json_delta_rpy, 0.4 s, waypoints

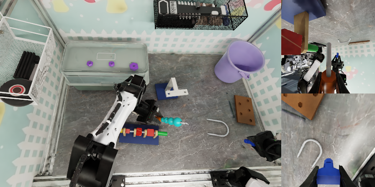R 157 -371 125, 24 -10 -96, -91 -35 -20, 33. L 265 51 146, -31 -75 -58, 90 -43 8, 18. Camera 127 179 750, 40 -8 -91, -4 -100 7

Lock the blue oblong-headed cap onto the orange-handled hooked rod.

{"right": {"position": {"x": 11.2, "y": 148.9, "z": 89.4}, "rotation": {"roll": 4.7, "pitch": -9.8, "yaw": 15.5}, "grip": 0.00}, "left": {"position": {"x": 0.0, "y": 0.0, "z": 0.1}, "grip": 0.00}}
